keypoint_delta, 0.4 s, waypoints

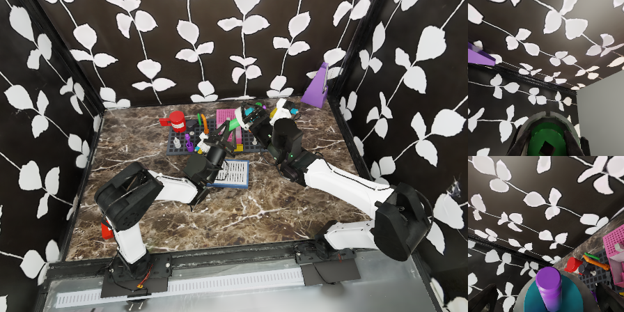R 43 567 531, -47 6 88, 40 90 16, 90. L -22 615 519, 40 -29 87, -54 -84 -3, 28. Camera 880, -1 84 55, 100 1 0

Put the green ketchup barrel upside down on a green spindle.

R516470518468587489484581431 L501502501515529503484483501
